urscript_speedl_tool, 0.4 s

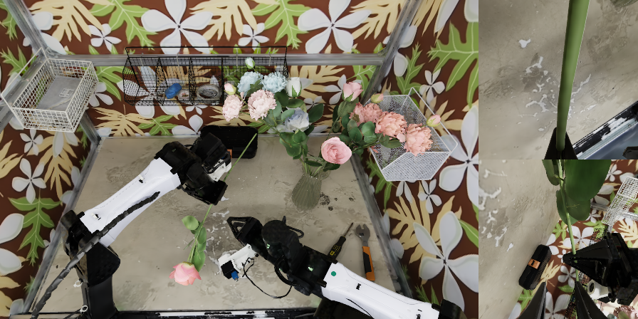R -13 678 314, -68 35 64, -40 -91 7, 30. L -68 686 395, 27 96 12, 85 -17 -50, 1. Camera 899, 0 78 62, 100 0 0

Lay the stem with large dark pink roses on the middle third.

speedl(in_tool([-0.195, -0.043, -0.115, -0.46, -0.05, 1.18]), a=5) # right
rq_move(174) # right
speedl(in_tool([0.041, 0.007, 0.131, 0.01, -0.18, -0.48]), a=5) # left
rq_move(255) # left
